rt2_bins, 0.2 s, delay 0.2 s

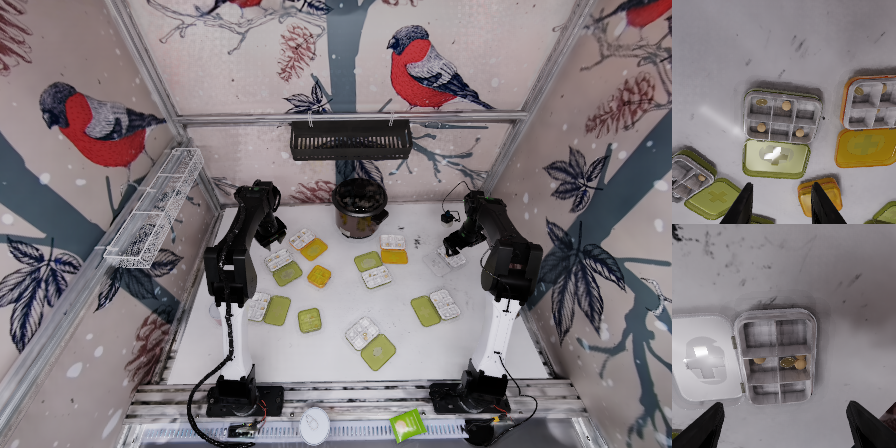R 453 -393 63, 7 -3 -100, 43 -90 6, 84. L 446 269 117, 3 -1 -100, 65 -76 3, 37. Camera -118 50 887, 65 0 -76, -1 -100 -1

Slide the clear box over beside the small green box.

0 129 128 128 128 127 129 19 128 128 128 128 128 128 155
